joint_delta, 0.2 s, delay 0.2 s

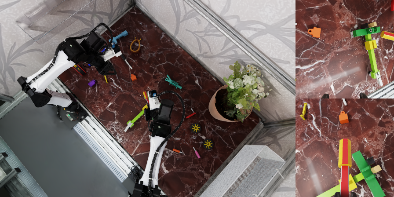R joints 31 93 77 -41 -27 -19, 313 -30 189, 19 65 -74, 87 -46 -18, 9. L joints -3 82 88 -75 27 -2, 293 212 254, 28 -47 -84, -17 -88 44, 32. Camera 179 -152 1166, 15 15 -98, 71 -70 0

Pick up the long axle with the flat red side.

R354462484413244281491 L447552550498567613501
